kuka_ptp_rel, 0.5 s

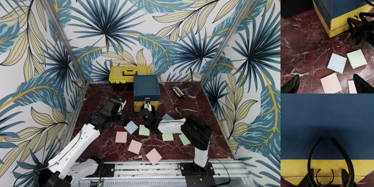R joints 52 111 58 28 50 17, 393 -8 120, 96 -1 -29, 0 -100 4, 48. L joints -29 63 58 -46 -4 -4, 270 164 200, 56 -25 -79, -41 -91 0, 93. Camera -101 67 882, 62 -3 -78, -2 -100 2

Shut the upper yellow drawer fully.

R: PTP_REL {A1 0.01, A2 -0.25, A3 -0.38, A4 0.17, A5 -0.36, A6 0.26}
R: GRIP(48.0)
L: GRIP(93.7)
